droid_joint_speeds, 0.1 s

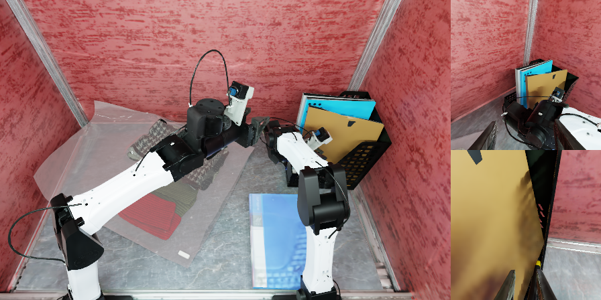R joints 10 118 96 -66 69 90, 419 -388 183, 17 -92 -35, -98 -17 -3, 19. L joints -51 109 113 -13 -5 -7, 373 -145 406, 68 -72 -15, -71 -69 12, 61. Camera -127 -60 872, 64 -1 -77, 0 -100 1

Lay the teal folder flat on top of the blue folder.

[-0.10, 0.12, 0.19, -0.30, -0.10, 0.25, 0.73, 0.00, 0.00, 0.00, 0.00, 0.00, 0.00, 0.37]
